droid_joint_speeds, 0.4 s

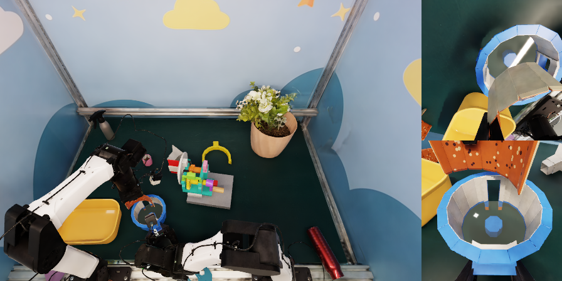R joints 87 113 58 10 47 36, 152 132 58, 75 43 -50, 50 -87 0, 38. L joints -22 87 74 -78 1 39, 237 209 144, -2 0 -100, -88 -47 1, 3. Camera -117 -63 898, 63 0 -77, 0 -100 0

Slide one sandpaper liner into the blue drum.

[0.00, 0.00, 0.00, 0.00, 0.00, 0.00, 1.00, 0.00, 0.01, 0.00, 0.00, 0.00, 0.01, 1.00]
